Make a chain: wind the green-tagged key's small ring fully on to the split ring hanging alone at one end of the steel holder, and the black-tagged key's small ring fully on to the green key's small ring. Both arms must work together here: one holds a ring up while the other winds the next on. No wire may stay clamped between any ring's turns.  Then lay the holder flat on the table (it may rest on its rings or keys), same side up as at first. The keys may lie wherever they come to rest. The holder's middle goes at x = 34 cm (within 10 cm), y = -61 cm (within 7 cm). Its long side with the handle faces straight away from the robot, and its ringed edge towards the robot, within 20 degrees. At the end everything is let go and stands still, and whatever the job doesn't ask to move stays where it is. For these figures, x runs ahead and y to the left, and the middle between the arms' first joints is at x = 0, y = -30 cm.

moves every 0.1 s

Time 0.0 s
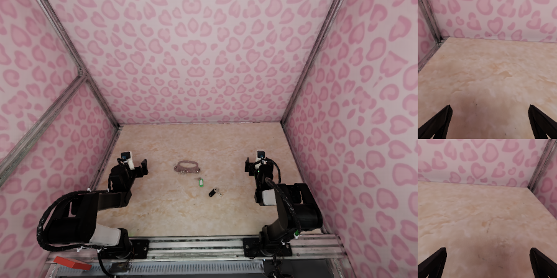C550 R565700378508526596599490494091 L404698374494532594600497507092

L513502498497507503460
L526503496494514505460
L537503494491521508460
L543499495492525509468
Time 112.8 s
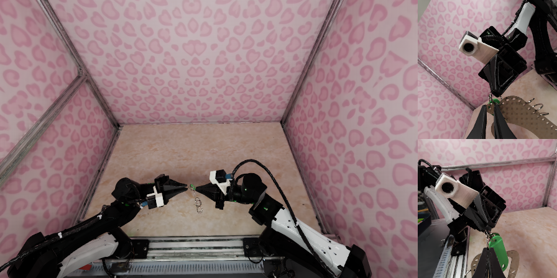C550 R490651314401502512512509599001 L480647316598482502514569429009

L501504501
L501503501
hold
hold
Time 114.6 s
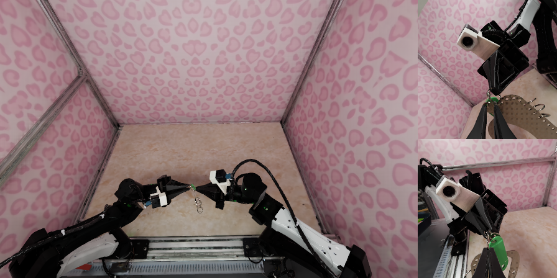C550 R490651314401502512512509599001 L482649317598482505516567428009

L500494500502499498500
L499494499
L499495499
L499496499
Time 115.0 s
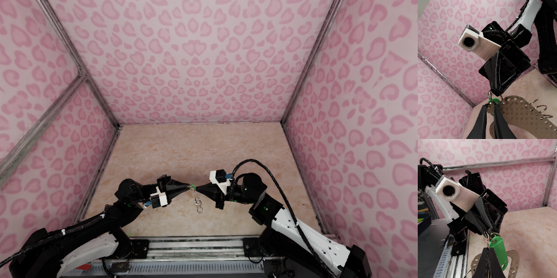C550 R490651314401502512512509599001 L482649317598481506517567428009

L499496499
L499497499
L500498499
hold
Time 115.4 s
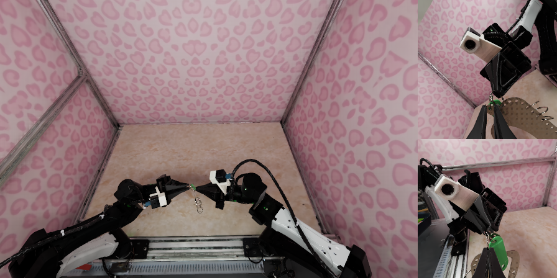C550 R490651314401502512512509599001 L481648317598480506518568429009

hold
hold
hold
hold
L501500501
L502500500
L502499500
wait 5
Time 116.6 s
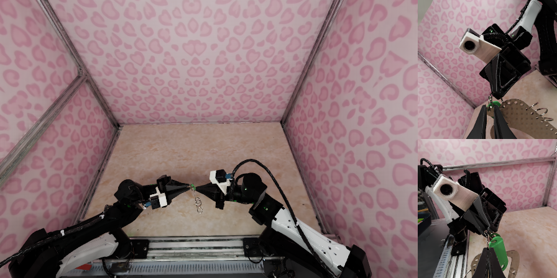C550 R490651314401502512512509599001 L482648316598480506518568429009

L501500501500500500495
L501500501500500500495
L501500501500500500495
hold
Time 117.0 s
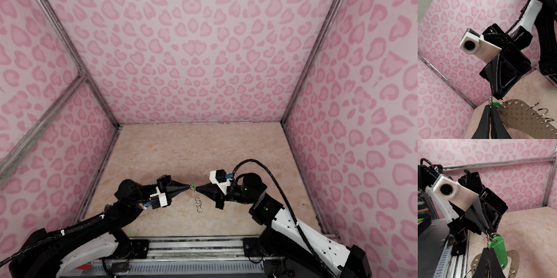C550 R490651314401502512512509599001 L482648317598480506518568429003

hold
hold
L500500500500500500505
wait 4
R500500498495498501499 L500498497503501501490
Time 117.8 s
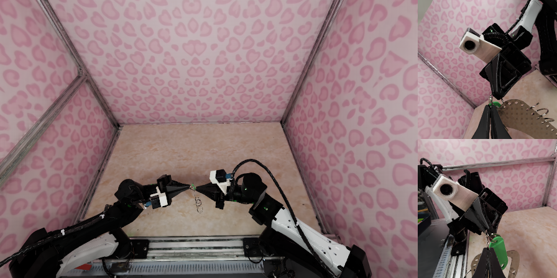C550 R490651315401502512513509599001 L482648317598480506518568429003

R500499496490497501499 L499496495505502503498
R500497493486495502499 L499494492508502504499
R499496490483493502499 L498493488509504505499
R499498490482493502499 L498494487510504506499
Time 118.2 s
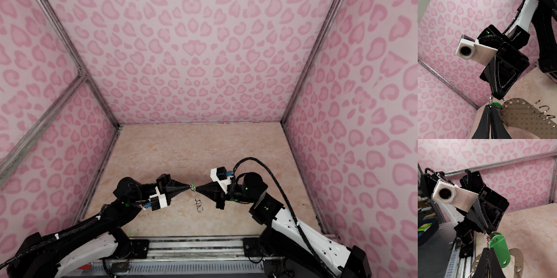C550 R490649313400501509509519598001 L482645315598483504515573434003

R499499490481492502499 L498495487510504506499
R500499490480492501499 L499497487510504507499
R500500490480492501499 L499497487510504507499
R500500490481493501499 L499497487509505506499
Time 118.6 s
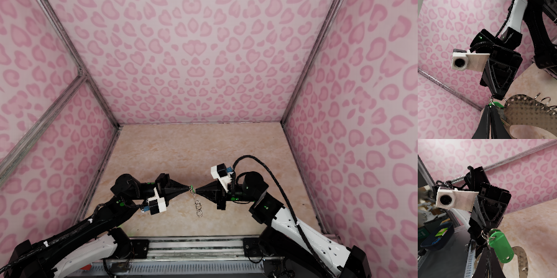C550 R490648311400499503503533594001 L482643313599488500510579440003

R500500491481493501499 L498498487509505506499
R500501493484494500499 L498499489507504505499
R500502493485494500499 L498499488507504505499
R500502493485495500499 L498498487507504505499
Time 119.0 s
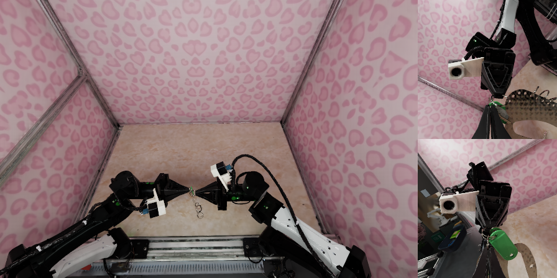C550 R490647308400498498497547588001 L482642311600493498505584446003

R500502494487496500499 L498498488506504504499
R500503496490497500499 L498499490504504503499
R500505498493498499499 L498501492502503501499
R500505499495499499499 L498501493501503501499
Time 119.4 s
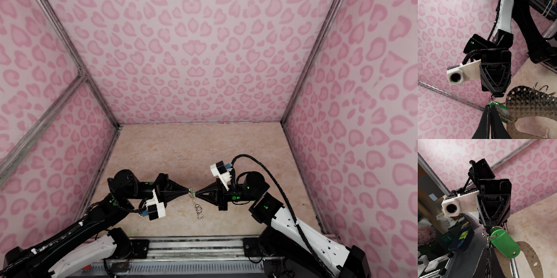C550 R490646306400497494493555584001 L482641310600496496502587451003

R500506500497499499499 L498501494501503501499
R500506500 L498501494500503501499
R500505500 L499501494
R500505501 L499501495
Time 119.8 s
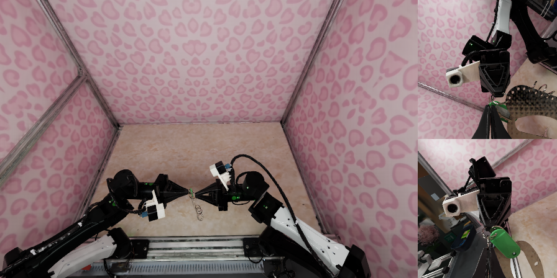C550 R489646306400497493492556582001 L482641309600496496501587451002

R500505502 L499500496
R500504502 L500500497
R500503502
R500502502
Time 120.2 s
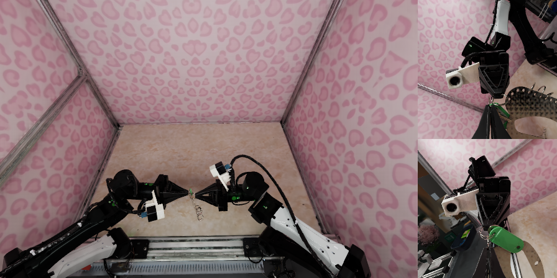C550 R489647306400497492492556582001 L482641309600497495500587451002

R500502502
R500501502
R500502502
R500502502
R500501502
R500501502
R500501502
R500501502
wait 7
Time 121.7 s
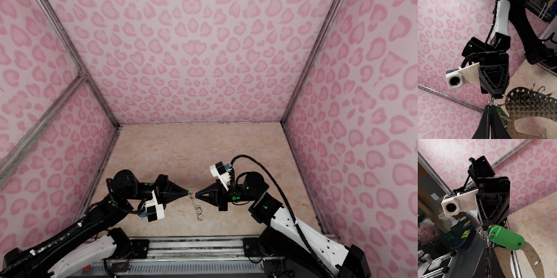C550 R490647306400497493492556582001 L482641309600497494500587451002

hold
hold
hold
hold
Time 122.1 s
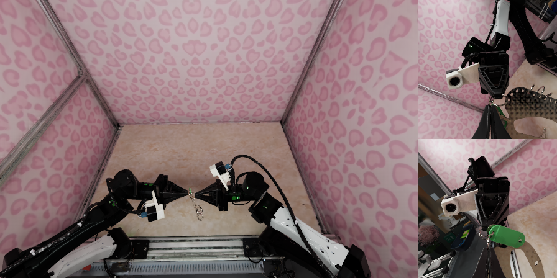C550 R490647306400497493493556582001 L482641309600497494500587451002

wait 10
R499497491500495503499 L499496491501505496499
R499493483500489506499 L499492483501510494499
R499491477500485508499 L499490476501514492499
R499493474499483508499 L499493473501515492499
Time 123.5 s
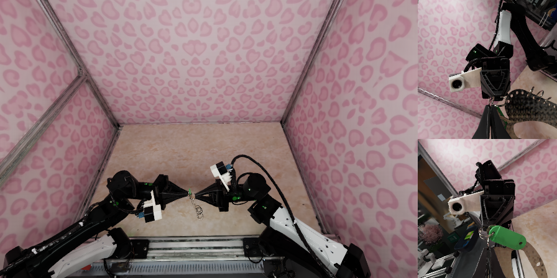C550 R490644304401492489487555583001 L482639307599492490502587451002

R498496475498484506499 L499495473501515493499
R499498480498488504499 L499498478501512495499
R499500483499489503499 L499499481501511496499
R499502485498490502499 L499501483500509497499
